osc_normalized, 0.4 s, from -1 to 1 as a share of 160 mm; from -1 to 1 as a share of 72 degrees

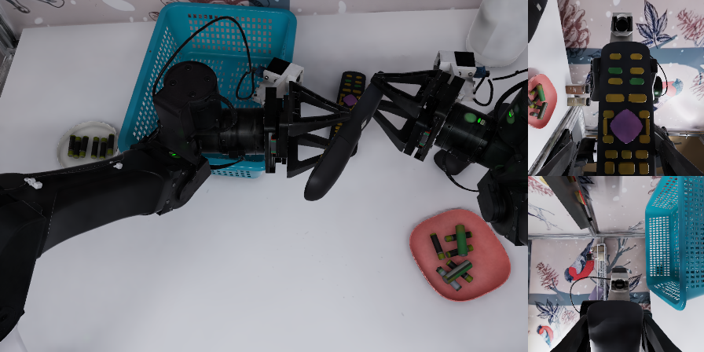R 390 -136 242, 51 86 -1, -2 0 -100, 47. L 334 -78 236, 0 -100 -1, 3 -1 100, 71. Camera 10 -15 724, 47 4 -88, 3 -100 -3

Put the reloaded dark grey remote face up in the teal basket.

[0.000, 0.000, 0.000, 0.000, 0.000, 0.000, 0.99, -0.004, -0.005, -0.003, 0.000, 0.000, 0.000, -0.56]
